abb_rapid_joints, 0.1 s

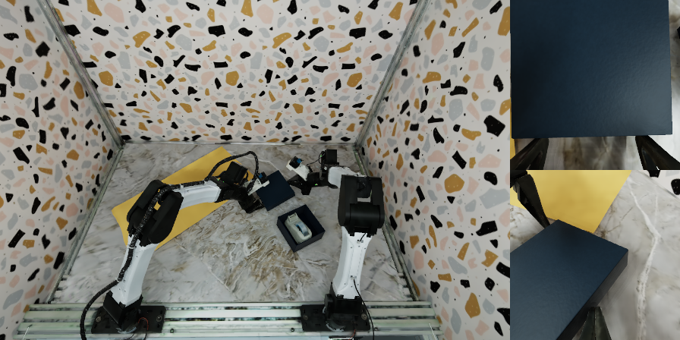R joints -5 123 82 -23 -50 -58, 476 -212 55, 33 74 -59, 91 -42 0, 0. L joints -37 130 90 -11 18 21, 417 -75 25, 28 -61 -74, -90 -43 1, 83. Camera -145 -44 875, 64 -3 -77, -1 -100 2
T_ROB_R: MoveAbsJ [-4.7,123.4,82.1,-23.2,-49.9,-57.6], vmax, fine, tool0;
T_ROB_R: g_MoveTo 0.0;
T_ROB_L: MoveAbsJ [-36.8,130.2,90.0,-11.4,18.2,21.0], vmax, fine, tool0;
T_ROB_L: g_MoveTo 83.0;

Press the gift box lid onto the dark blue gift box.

T_ROB_R: MoveAbsJ [-3.7,120.4,85.0,-33.2,-53.1,-58.1], vmax, fine, tool0;
T_ROB_L: MoveAbsJ [-37.4,124.8,94.8,-17.7,19.2,21.1], vmax, fine, tool0;
T_ROB_L: g_MoveTo 83.3;
